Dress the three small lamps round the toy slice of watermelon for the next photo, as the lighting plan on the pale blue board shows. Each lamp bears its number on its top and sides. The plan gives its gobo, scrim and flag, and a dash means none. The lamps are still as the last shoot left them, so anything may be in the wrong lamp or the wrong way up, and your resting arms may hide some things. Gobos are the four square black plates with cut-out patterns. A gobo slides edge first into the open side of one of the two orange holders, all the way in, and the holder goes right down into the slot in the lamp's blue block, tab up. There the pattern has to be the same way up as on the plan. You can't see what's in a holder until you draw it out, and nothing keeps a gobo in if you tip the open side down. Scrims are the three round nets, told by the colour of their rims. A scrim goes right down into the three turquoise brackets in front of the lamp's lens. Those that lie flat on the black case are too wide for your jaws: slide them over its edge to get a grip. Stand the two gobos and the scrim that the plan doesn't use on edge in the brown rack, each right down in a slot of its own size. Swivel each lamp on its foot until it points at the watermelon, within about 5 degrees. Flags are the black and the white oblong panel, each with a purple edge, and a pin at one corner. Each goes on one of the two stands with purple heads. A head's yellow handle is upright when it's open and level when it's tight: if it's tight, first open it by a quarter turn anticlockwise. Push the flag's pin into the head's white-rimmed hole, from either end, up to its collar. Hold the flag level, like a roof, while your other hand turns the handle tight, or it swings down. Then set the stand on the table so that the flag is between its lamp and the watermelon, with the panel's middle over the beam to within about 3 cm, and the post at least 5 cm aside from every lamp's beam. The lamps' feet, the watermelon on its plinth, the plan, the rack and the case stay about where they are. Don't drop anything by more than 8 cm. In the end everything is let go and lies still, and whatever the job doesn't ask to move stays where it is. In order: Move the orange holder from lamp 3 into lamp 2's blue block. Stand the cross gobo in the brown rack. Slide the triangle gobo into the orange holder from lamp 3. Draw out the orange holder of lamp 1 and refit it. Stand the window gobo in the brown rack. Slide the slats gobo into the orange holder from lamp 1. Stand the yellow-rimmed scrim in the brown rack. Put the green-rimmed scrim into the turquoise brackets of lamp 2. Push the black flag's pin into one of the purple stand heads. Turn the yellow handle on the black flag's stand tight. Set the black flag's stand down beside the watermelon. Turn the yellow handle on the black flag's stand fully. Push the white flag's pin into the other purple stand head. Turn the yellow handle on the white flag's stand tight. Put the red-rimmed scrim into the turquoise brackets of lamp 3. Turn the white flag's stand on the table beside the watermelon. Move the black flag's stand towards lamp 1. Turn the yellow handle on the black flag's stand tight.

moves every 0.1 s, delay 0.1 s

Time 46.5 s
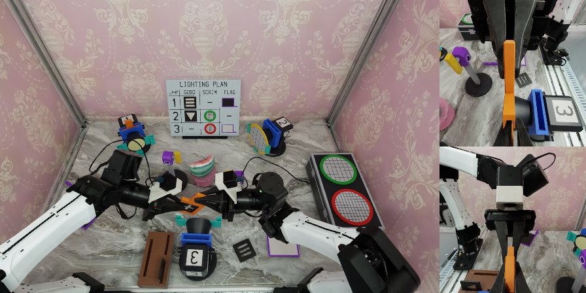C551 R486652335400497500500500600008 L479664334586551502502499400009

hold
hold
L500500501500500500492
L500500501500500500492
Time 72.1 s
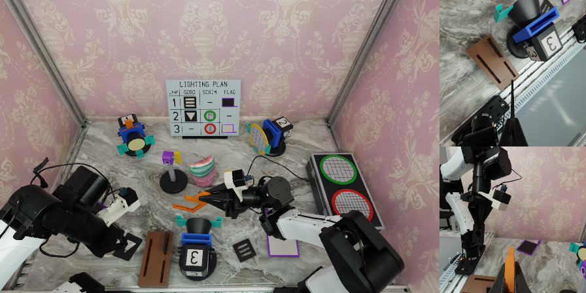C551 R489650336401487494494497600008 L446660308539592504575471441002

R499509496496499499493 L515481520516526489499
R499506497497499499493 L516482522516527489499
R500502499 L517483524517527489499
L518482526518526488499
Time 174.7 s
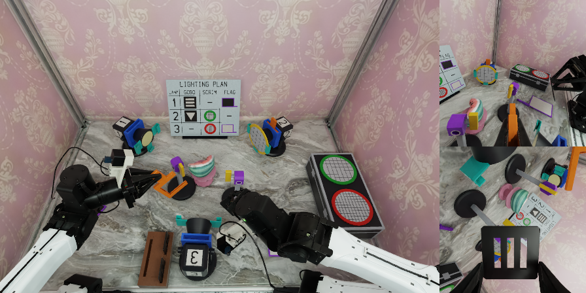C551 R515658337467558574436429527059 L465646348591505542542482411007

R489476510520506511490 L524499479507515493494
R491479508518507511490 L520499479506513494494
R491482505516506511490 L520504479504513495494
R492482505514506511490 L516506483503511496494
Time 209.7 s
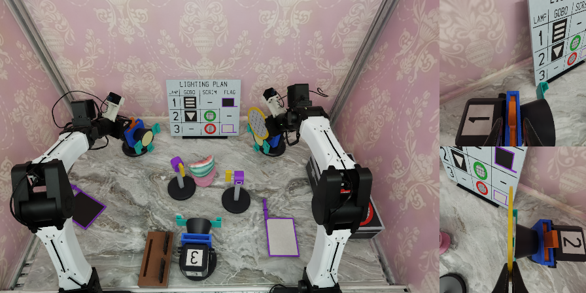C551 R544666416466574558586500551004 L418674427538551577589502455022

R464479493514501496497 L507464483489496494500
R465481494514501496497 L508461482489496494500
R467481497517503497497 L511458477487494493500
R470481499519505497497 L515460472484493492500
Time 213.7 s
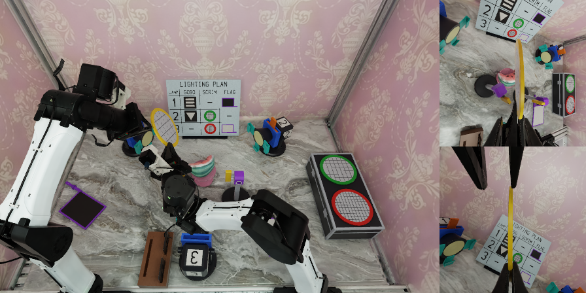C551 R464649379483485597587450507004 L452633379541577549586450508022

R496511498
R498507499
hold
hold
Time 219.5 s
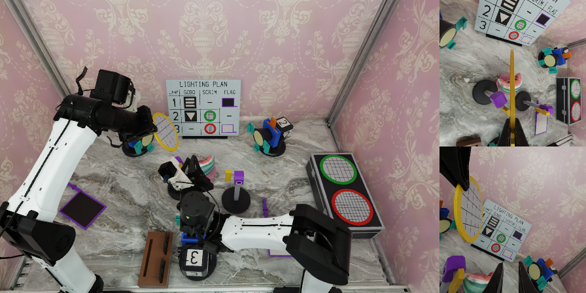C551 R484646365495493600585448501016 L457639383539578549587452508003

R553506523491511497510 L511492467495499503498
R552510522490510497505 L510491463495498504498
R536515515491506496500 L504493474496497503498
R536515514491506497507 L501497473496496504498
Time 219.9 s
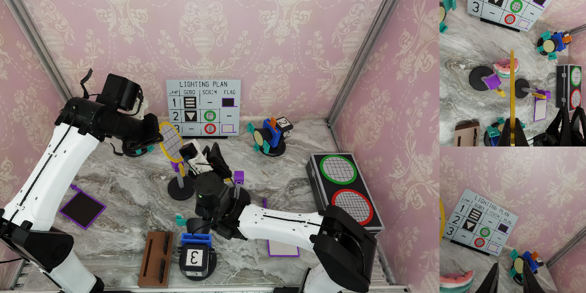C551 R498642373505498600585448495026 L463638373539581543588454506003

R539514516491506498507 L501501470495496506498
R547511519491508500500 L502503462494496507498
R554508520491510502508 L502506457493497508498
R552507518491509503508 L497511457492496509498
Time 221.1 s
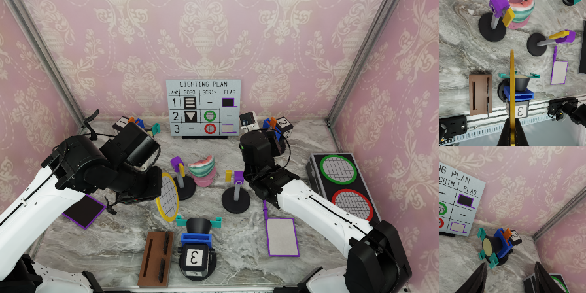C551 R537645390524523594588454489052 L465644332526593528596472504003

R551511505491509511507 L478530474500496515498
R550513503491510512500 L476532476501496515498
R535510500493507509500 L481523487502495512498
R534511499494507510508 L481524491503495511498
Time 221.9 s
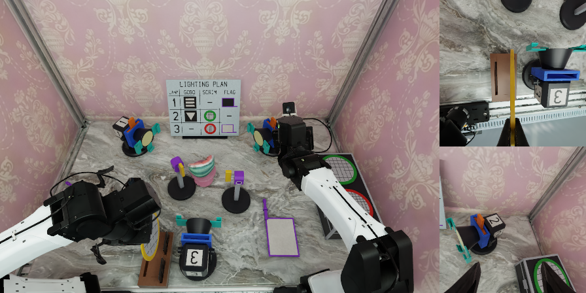C551 R563650395531540586593469481066 L455661314510596525599490499003

R537519497493509511507 L486528500507496508498
R544522498493511513500 L482538496506497510498
R551526497492513514508 L483534499506497509498
R547529496492512514508 L487528503507496507498
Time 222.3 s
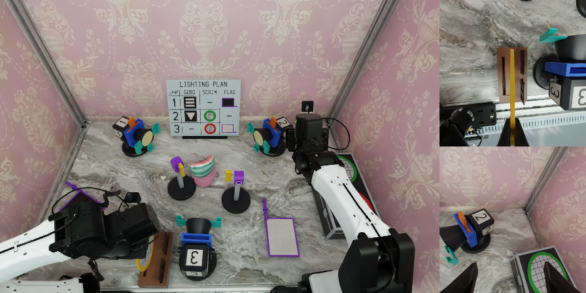C551 R574652395533547582594477475074 L451671310505596527600495497003

R544529495492511515500 L490525505507496506498
R530523495494508511500 L493517506506496505498
R530523494495508511508 L494509508505496505498
R533524493495509512508 L496503509505496504498
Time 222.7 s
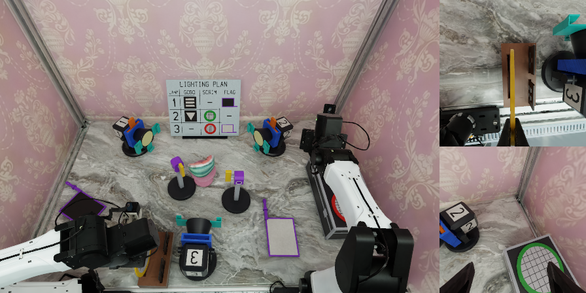C551 R586658395535556576594486467081 L449678309504596529600497497003

R541529492494511514500 L494502508505496505498
R534525492495510511500 L493503507504496506498
R530526491495509511500 L492503507504496506498
R531526489496509511500 L493503505503497506498
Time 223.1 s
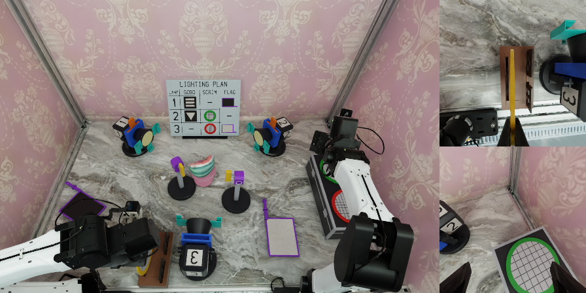C551 R597664394534562571592495460087 L450678310504595531600496498003

R537532487495510513500 L493503503502498505498
R532528488496509510500 L495502501501499504498
R527530487496509510500 L496501500
R523531487496508510500 L498501499
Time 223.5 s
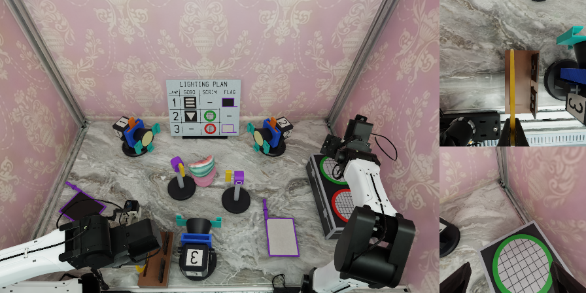C551 R606669392533566567589502454087 L448679311500594533600500501003

R525535486496508510500
R526536485496509509500
R519532486496507507500
R513529488497506506500
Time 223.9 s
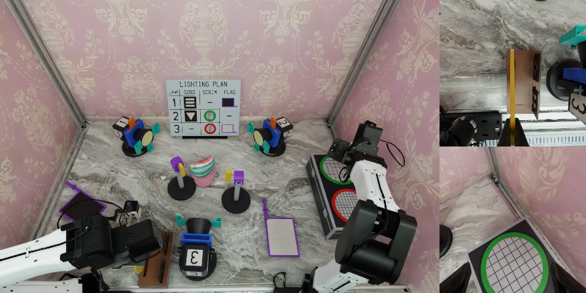C551 R612674390532569565586508450087 L448679311499594533600501501003

R511527489497505505500
R512528488496506505500
R512528488496506505500
R511527488496506504500
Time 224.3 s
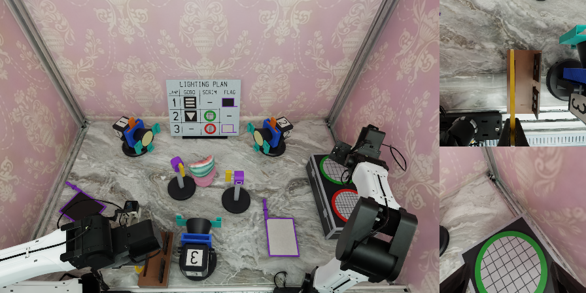C551 R614677389530570565585510449087 L448679311499594533600501501003

R510527487496505504500
R510527488496505504500
R510526488496505504500
R509523488496505503500
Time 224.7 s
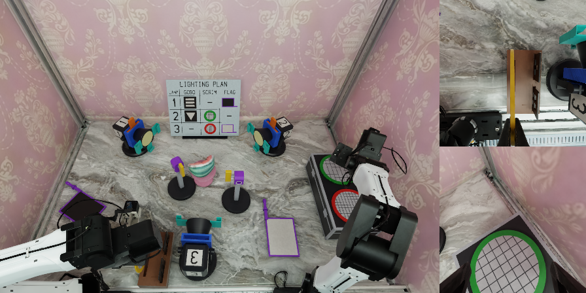C551 R615680389530571564585512448087 L448679311499594533600501501003

R507520488496505503500
R506519489496505503500
R506519488496505503500
R506519488496505503500
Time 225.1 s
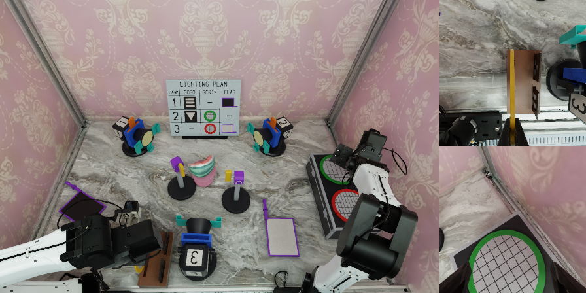C551 R616681389530571564584512448087 L448679311499594533600501501003

R505516490497504502500
R504510494498503501500
R502504498
R502500500
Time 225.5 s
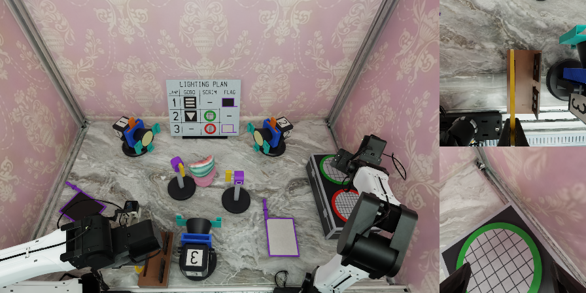C551 R617685386530574561582513445087 L448679311499594533600501501003

hold
hold
hold
hold
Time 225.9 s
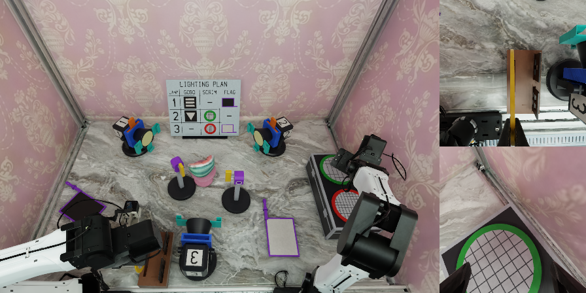C551 R617685386530573561582513444087 L448679311499594533600501501003

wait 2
L501502500
L502505500500502500498
L502505500
L503503500
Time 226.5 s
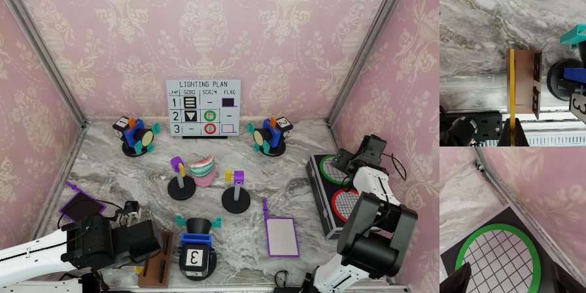C551 R617685386531573561582512444087 L448679311498594533600502500003

L503501500
L503500501
L502500501
L502501501
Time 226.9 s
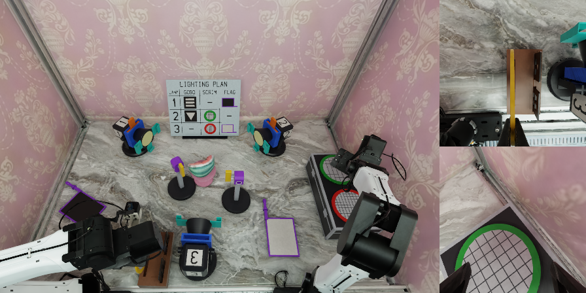C551 R617685386531573561582512444087 L448680311498594533600502500003

hold
hold
hold
hold
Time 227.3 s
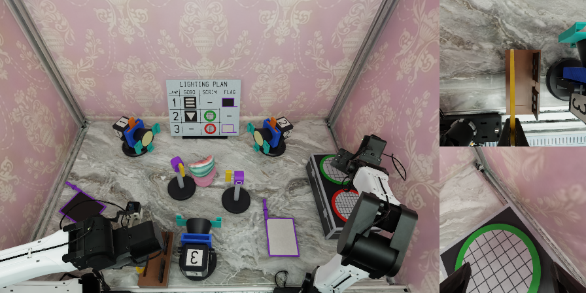C551 R617685386531573561582512444087 L449680311499594533600501499003

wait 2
L499502499
L499504500500500501498
L499504500
hold
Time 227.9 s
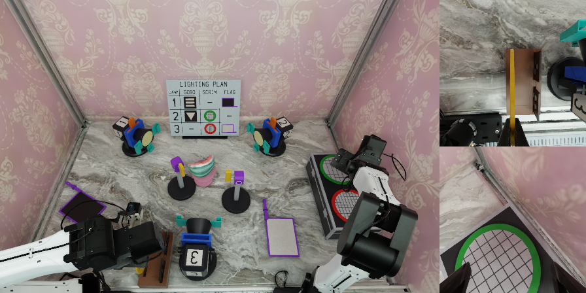C551 R617685386531573561582512444087 L448681311499594533600502498003

hold
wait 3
L500503500
L500506501
L499507501
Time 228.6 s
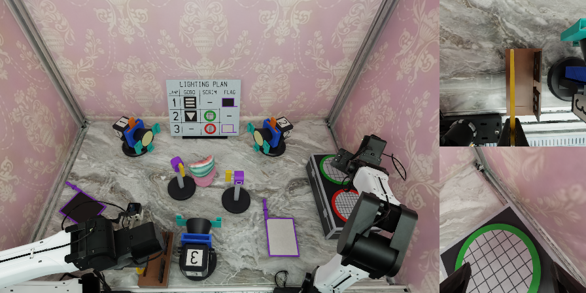C551 R617685386531573561582512444087 L448682311498594533600502498003

L500507501501499499498
L500508501
L500506501
L499502501
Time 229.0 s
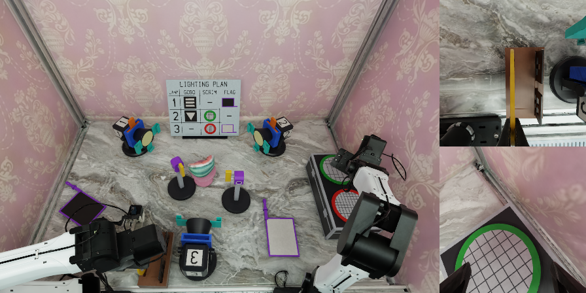C551 R617685386531573561582512444087 L449685311498594533600503498003

hold
hold
hold
hold
hold
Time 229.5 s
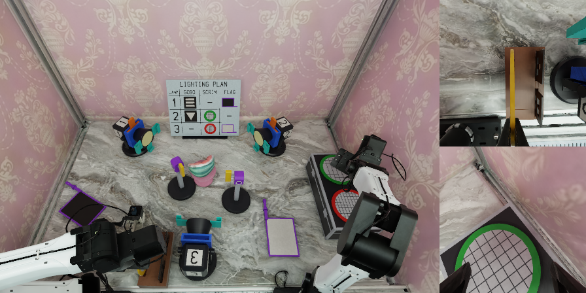C551 R617685386531573561582512444087 L448685311498594533600502498003

hold
hold
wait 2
R499507499 L500506501
R499514498 L500511501
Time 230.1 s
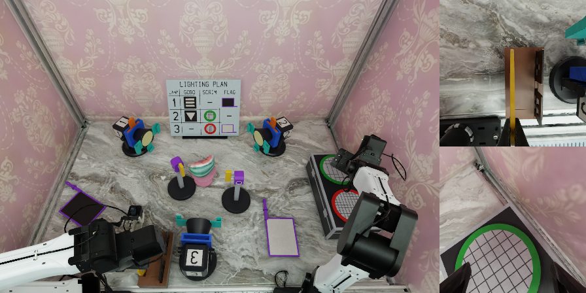C551 R617686386531573561582512444087 L448685311499594533600502498003

R499519498 L500513501
R501517500 L501511501
R502511503 L501506501
R503506505503500499500 L501503501
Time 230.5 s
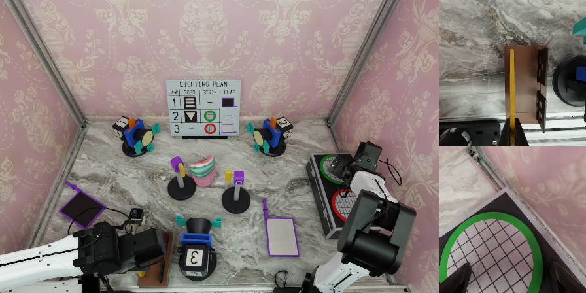C551 R616693384530575559582512444087 L448689311499594533600502499003

R502502505 L500501501500499499516
R501502503 L500501501500499500516
R500502501 L501501501500499500512
R500502501
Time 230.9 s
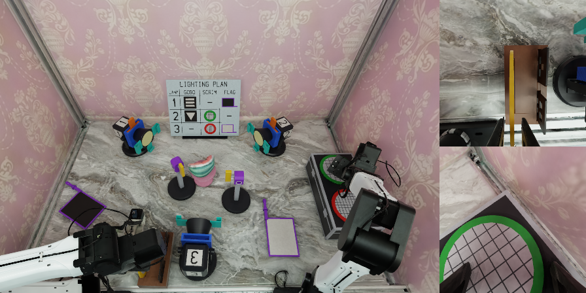C551 R617693385531574560582512444087 L448690311499594533600502499018

R499502500
R499502500
R499503500 L500495499
R499502499 L500489498500500500500
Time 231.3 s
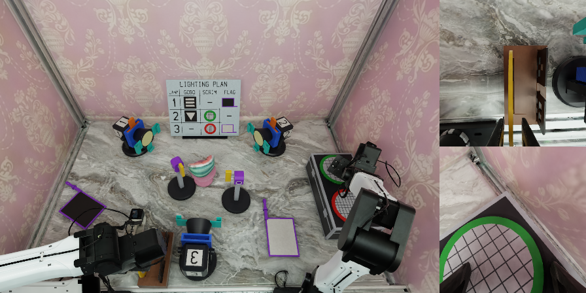C551 R617693385531573561582512444087 L449690311499594533600502499018

R499502499 L500485497
R499502499 L500485498
R500502499 L500487497
R499502499 L499487497
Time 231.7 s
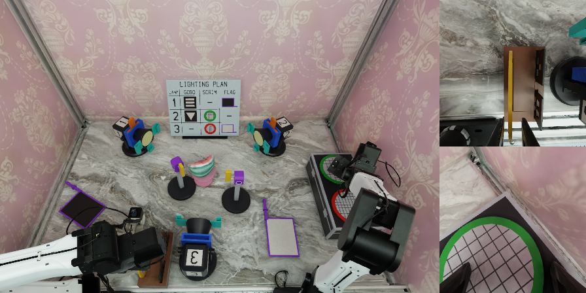C551 R617693385531573561582512444087 L449687311499594533600501500018

R499502499 L499486497
R499502499 L499485498
R499502499 L498487498
R499502499 L498490498
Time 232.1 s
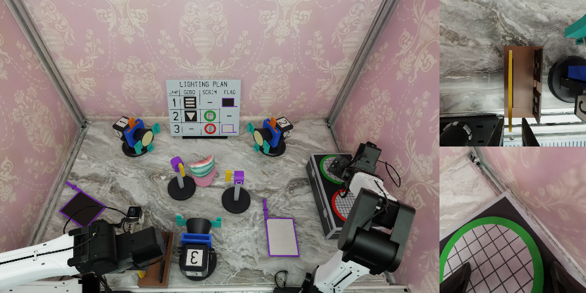C551 R617693385531573561582512444087 L449684310499594533600501500018

R499502499 L499493498
R499502499 L499494499
R499502499 L500494499
R500502499 L500494500
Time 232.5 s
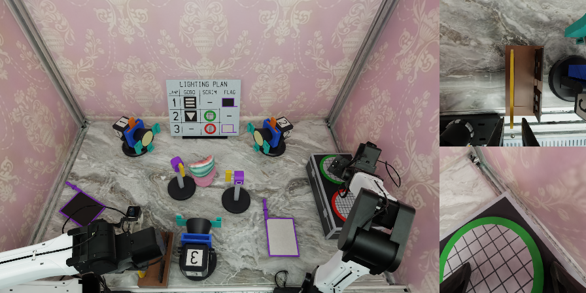C551 R617693385531573561582512444087 L448684310499594533600501500018

R500502499 L500494500
R499502499 L500495500
R499502499 L500498499
R500502499 L499499499
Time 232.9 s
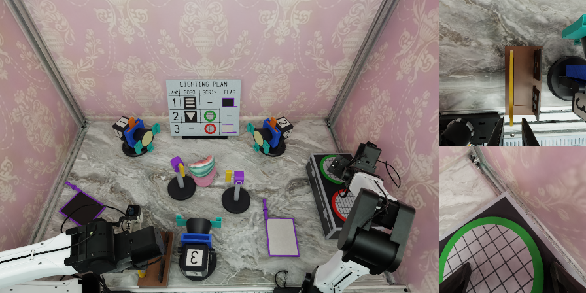C551 R617693385531573561582512444087 L449682310499594533600501500018

R500502499
R499502499
R499502499
R499502499
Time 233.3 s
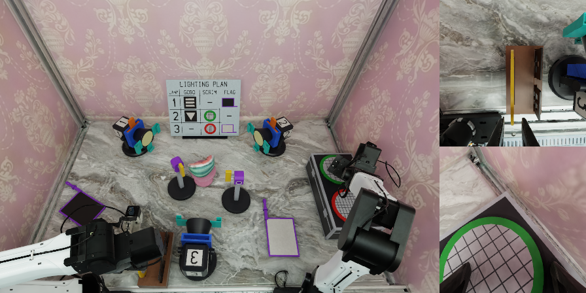C551 R617693385531573561582512444087 L448682310498594533600502499018

R495501502 L501494510503501499500
R491499505499499500500 L502488519506501498500
R488499507 L499486532510499498500
R486499508 L497487541512499499500
R484499510 L496490543513499500500
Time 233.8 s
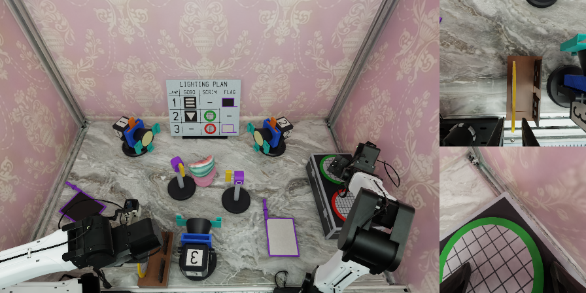C551 R617693386533573560581511443087 L447680315498593538600501503018

R480498512 L493494544512497500500
R478498514501497503500 L491498544511495500500
R476497515501497503500 L488503545510493501500
R475497516501496504500 L485510543508492502500
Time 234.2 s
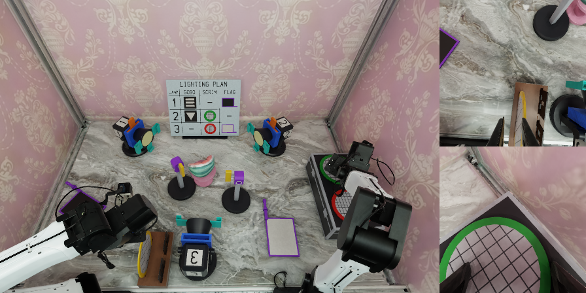C551 R615693387535573559580509441087 L443677328493588546599500513018

R473497517501496504500 L483515542506491502500
R473497517501496504500 L482515540506490502500
R473497516501496504500 L481515539506489501505
R474497516501496504500 L479516538507489501505
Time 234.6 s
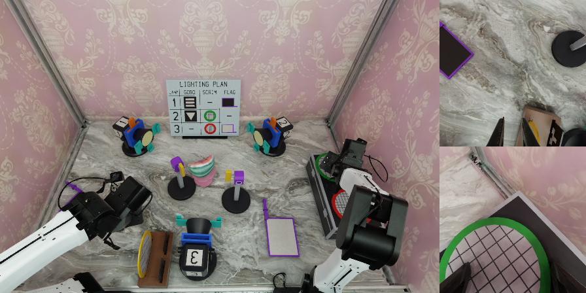C551 R612693389536572559580508440087 L435681340484586548596503528019

R474497516501496504500 L478516537507488501500
R478497513501495504500 L476516536507488501500
R481497511501495505500 L474516536507488501500
R483497509501495505500 L472516534507488501500
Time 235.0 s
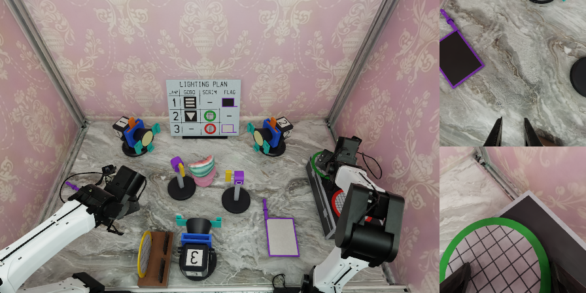C551 R609693391537572558580508440087 L426686350474584547590503544022

R483497509501495505500 L471516532508488502500
R483497509501495505500 L470516531508488502500
R483497509501495504500 L468516530508488503500
R485497508501495504500 L465515529508487503500
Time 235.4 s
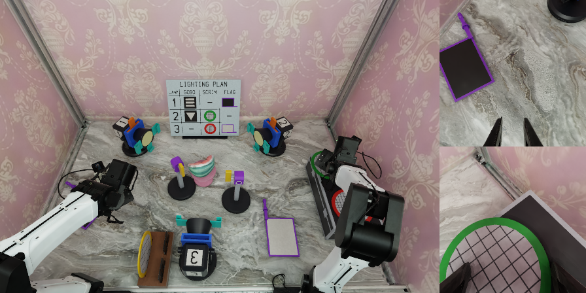C551 R608693392535573559580509440087 L416692358465582545581503558022

R490498506501496503500 L463515527508487504500
R495498503 L462515526508487504500
R499498501 L461515524508488505500
R500499501 L460515522509488505500
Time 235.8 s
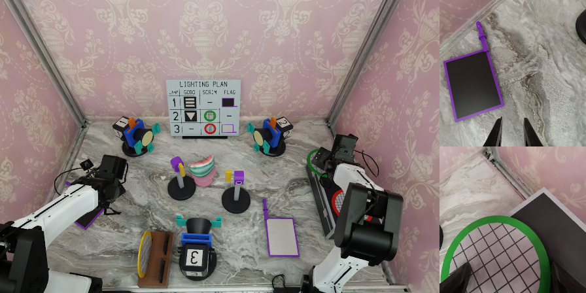C551 R605693393531574560581512443087 L403697364455579541570503571022

L459515521509488505500
L459514519509488506500
L462513517508490506500
L467510515507492506500
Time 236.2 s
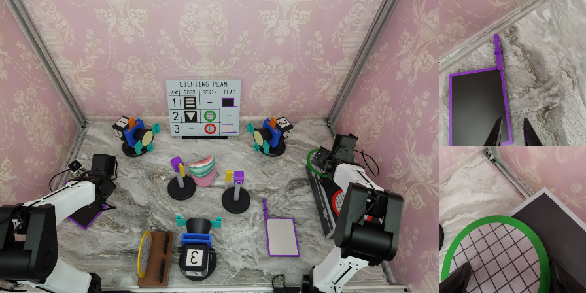C551 R605693393531574560581512443087 L390703369446575537559503581022

L472507513507493505500
L480504510506495505500
L483503510505497504500
L485502509505498504500
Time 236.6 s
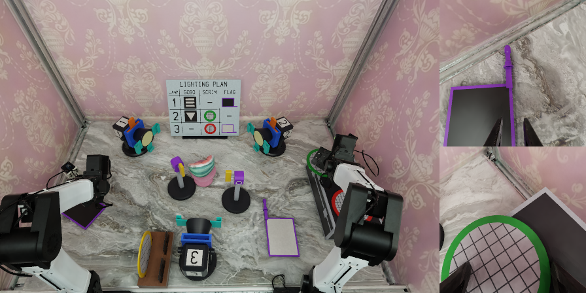C551 R605693393531574560582512444087 L383706371440572534552502586022

L485503508504498503500
L487503508504498503500
L488502508504499503500
L488502508504499503500
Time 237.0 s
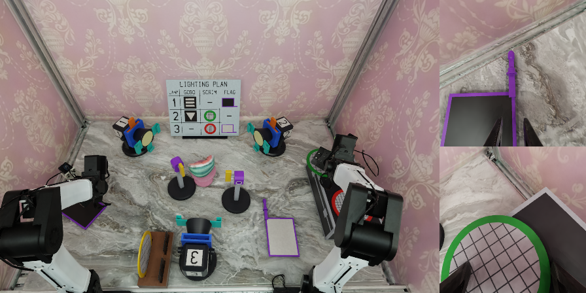C551 R605693393530574560582512444087 L379708372438571534549501587022

L488501508504499503500
L489501507503499503500
L492500506503500503500
L494498506503500502500
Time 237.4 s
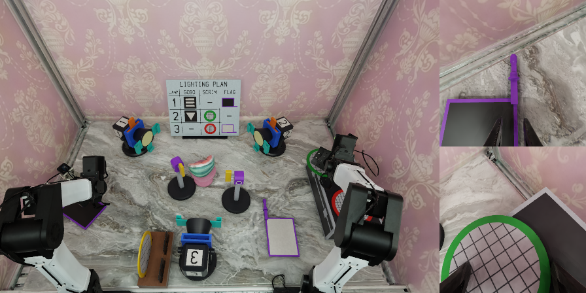C551 R605693393530574560582512444087 L377709372437570533547501588022

L495497506503501502500
L495497505502501502500
L496497505502501502500
L496497505503501502500
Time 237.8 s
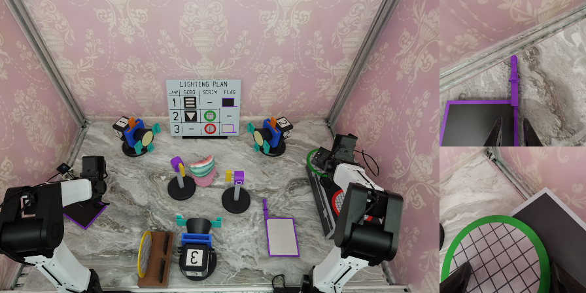C551 R605693393530574560582512444087 L376709373436570533547501588022

L497498505
L497499503
hold
L500502498
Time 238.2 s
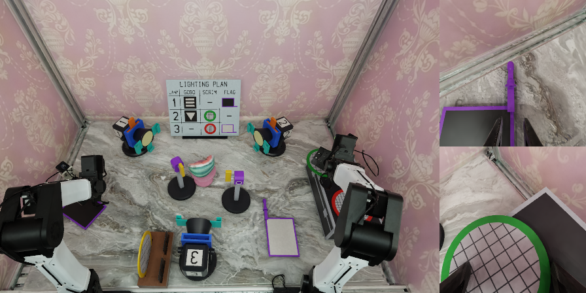C551 R605693393530574560582512444087 L376708374436568536548499588022

L500502497
L501503497
L501503497
L501502498
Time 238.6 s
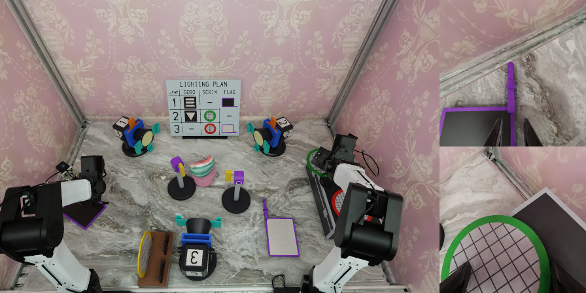C551 R605693393530574560582512444087 L375708374435567536548499588022

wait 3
R506498497
R512497493
R514485491500501499500
R515473490
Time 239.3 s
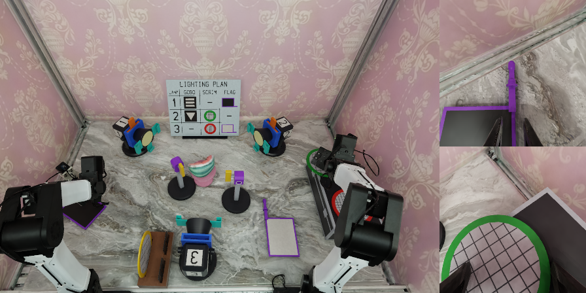C551 R605693394529574561583513445087 L375709374436568536548500588022

R504460488498501494500
R493448487498499488500
R488445488498497480500
R487448490499494474500
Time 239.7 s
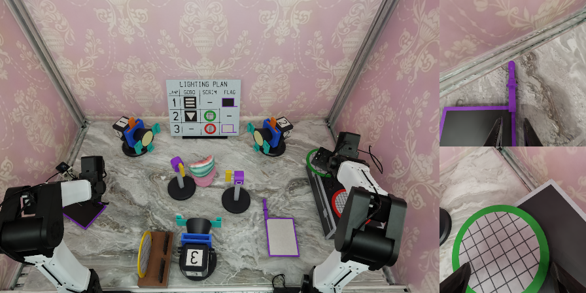C551 R600689391523578558585512449087 L375709374436568536548500588022

R495461489498495471500
R502470488497496469500
R506476487497497467500
R507480487496496467500
